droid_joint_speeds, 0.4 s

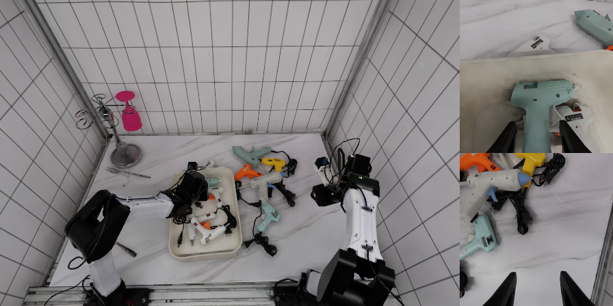R joints -24 74 64 -57 -18 -35, 286 -375 172, 47 13 -87, 26 -96 0, 47. L joints -39 105 55 6 -18 -29, 393 56 60, 73 -19 -66, -10 -98 17, 47. Camera -134 -61 891, 65 0 -76, -1 -100 -1

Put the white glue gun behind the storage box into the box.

[0.00, 0.00, 0.00, 0.00, 0.00, 0.00, 0.49, 0.03, -0.28, 0.42, -0.71, 0.03, 0.02, 0.49]
